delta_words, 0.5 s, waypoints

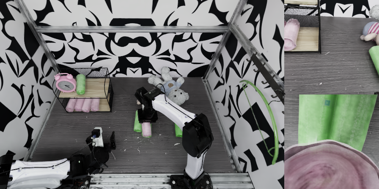R 30 780 415, -12 99 2, 99 11 9, 38. L -184 762 337, 8 23 97, 99 -7 -7, 86. Camera 899, 1 79 62, 100 -2 0

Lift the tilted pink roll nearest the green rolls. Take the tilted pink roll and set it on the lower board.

R left 67 up 10 away 21 tipnear 1 cw 18 tipleft 6 close 38 L right 33 down 9 near 30 tipaway 1 cw 5 tipleft 12 open 1
